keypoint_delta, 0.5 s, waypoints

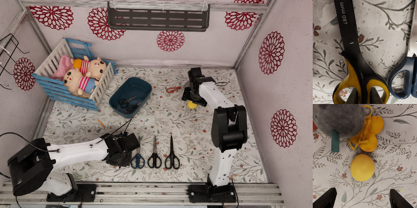R 222 832 551, 11 95 30, 94 0 -34, 79. L -137 888 244, 4 100 8, 99 -3 -11, 15. Camera 918, 2 85 53, 100 -2 0

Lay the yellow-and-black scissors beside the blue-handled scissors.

R500500500496500502505500499 L495511495481500502510499498
